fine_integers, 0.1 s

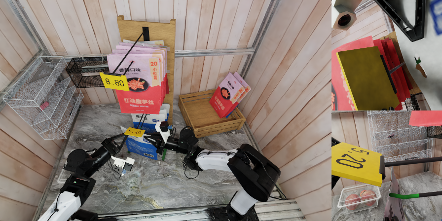R 294 52 251, 35 93 8, 93 -34 -10, 3. L 275 134 300, 68 -73 8, 38 25 -89, 2. Camera -94 -9 858, 66 -4 -75, -8 -100 -1
29382,5170,25137,-14257,-8849,-14369,335,27457,13380,30010,-2439,16791,-15115,216

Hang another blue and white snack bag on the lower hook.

29828,4653,25114,-14365,-8738,-14511,32,27457,13384,30006,-2444,16813,-15097,196
